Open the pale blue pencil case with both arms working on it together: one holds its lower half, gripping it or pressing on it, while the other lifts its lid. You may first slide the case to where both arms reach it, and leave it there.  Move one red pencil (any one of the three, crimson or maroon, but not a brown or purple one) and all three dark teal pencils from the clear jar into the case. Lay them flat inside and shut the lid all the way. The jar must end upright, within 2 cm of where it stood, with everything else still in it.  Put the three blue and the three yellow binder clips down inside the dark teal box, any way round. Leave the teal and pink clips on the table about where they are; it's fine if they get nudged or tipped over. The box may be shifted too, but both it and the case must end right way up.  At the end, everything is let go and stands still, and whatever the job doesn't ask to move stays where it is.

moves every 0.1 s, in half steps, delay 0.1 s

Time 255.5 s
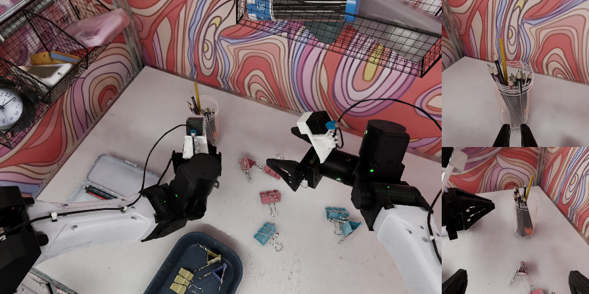C558 R531626331424532556560502580094 L488637345504525597600499496009

L499504501
hold
hold
hold
hold
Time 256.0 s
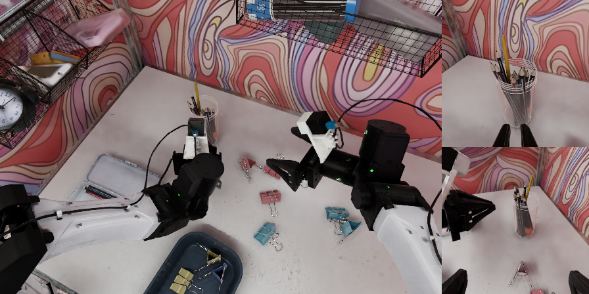C558 R531626331424532556560502580094 L487638345502526597600501498009

hold
L502500509512502495500
L503500519523502490500
L503500527535500485500
L499498528540500485500
L496484531535498485500
L490470531529498484500
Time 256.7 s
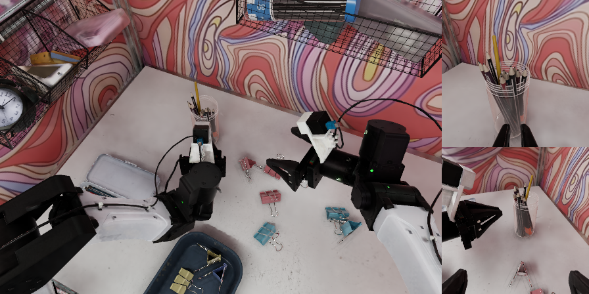C558 R531626331424532556560502580094 L490642348504513599600499496009

L487464528522498486500
L492470521516500488500
L496480520510500493500
L498486518507502496500
L499492523506502497500
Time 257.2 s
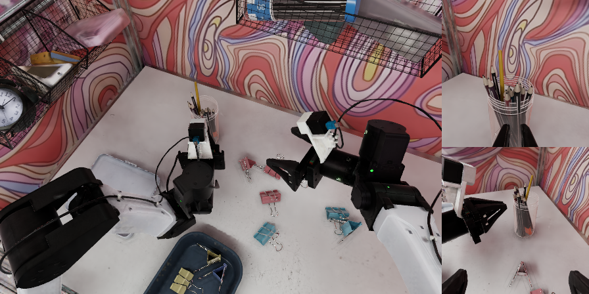C558 R531626331424532556560502580094 L489639352502503600600493498009

L497496524
L499498520
L498496513
L500494508
L501494507
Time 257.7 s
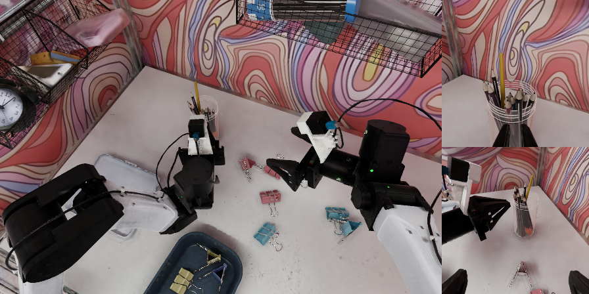C558 R531626331424532556560502580094 L489639354501502600600493499009

L500494506
L500494506
L500496506
hold
hold
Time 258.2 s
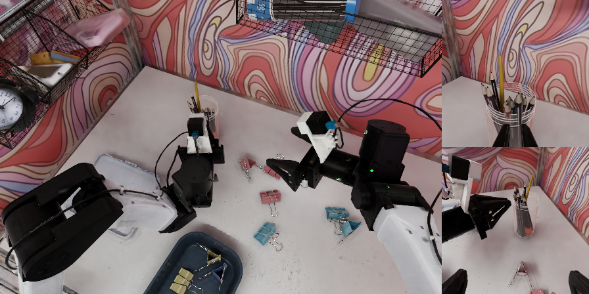C558 R531626331424532556560502580094 L489638355503501600600493497009

hold
hold
hold
L497504500
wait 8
L504502507
L508502515
L508502515
